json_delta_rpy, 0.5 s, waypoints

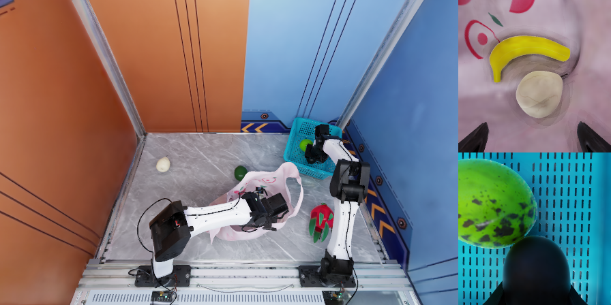R 549 -383 42, 37 -13 -92, -35 -94 0, 47. L 176 -54 106, 24 -16 -96, -16 -98 13, 94. Camera -124 66 905, 63 -1 -78, 0 -100 1

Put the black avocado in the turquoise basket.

{"right": {"position": {"x": -0.4, "y": 0.0, "z": 1.0}, "rotation": {"roll": -0.4, "pitch": -0.1, "yaw": -0.4}, "grip": 0.76}, "left": {"position": {"x": 0.1, "y": -2.3, "z": -4.0}, "rotation": {"roll": 1.4, "pitch": -0.5, "yaw": -4.0}, "grip": 1.00}}
